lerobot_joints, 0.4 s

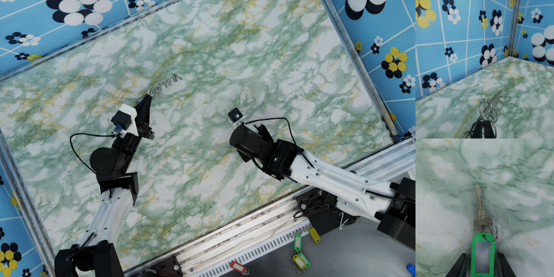R joints 36 91 43 -21 9 23, 274 -141 15, 38 7 -92, 19 -98 1, 27. L joints -17 116 52 63 32 0, 462 63 155, 64 -77 -3, -77 -64 1, 2. Camera 281 -23 815, 4 -2 -100, -42 -91 0
{"right_j1.pos": 36.0, "right_j2.pos": 90.5, "right_j3.pos": 42.5, "right_j4.pos": -20.7, "right_j5.pos": 9.5, "right_j6.pos": 22.8, "right_grip.pos": 29, "left_j1.pos": -17.3, "left_j2.pos": 115.6, "left_j3.pos": 52.1, "left_j4.pos": 62.6, "left_j5.pos": 32.3, "left_j6.pos": -0.2, "left_grip.pos": 2}

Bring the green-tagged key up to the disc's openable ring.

{"right_j1.pos": 36.0, "right_j2.pos": 89.8, "right_j3.pos": 43.5, "right_j4.pos": -22.2, "right_j5.pos": 9.2, "right_j6.pos": 23.1, "right_grip.pos": 29, "left_j1.pos": -17.3, "left_j2.pos": 115.6, "left_j3.pos": 52.1, "left_j4.pos": 62.6, "left_j5.pos": 32.3, "left_j6.pos": -0.2, "left_grip.pos": 0}
